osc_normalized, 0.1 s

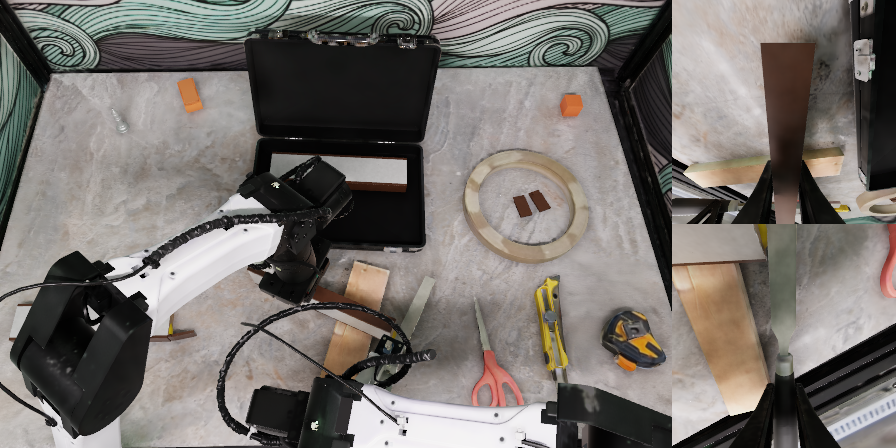R 92 -32 52, 17 -18 -97, -45 -89 9, 20. L 278 52 64, -4 -10 -99, 90 -44 1, 22. Camera -1 7 840, 45 0 -89, 0 -100 0

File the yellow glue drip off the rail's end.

[0.023, -0.010, -0.001, 0.000, 0.000, 0.000, 1.00, 0.000, 0.000, 0.000, 0.000, 0.000, 0.000, 1.00]
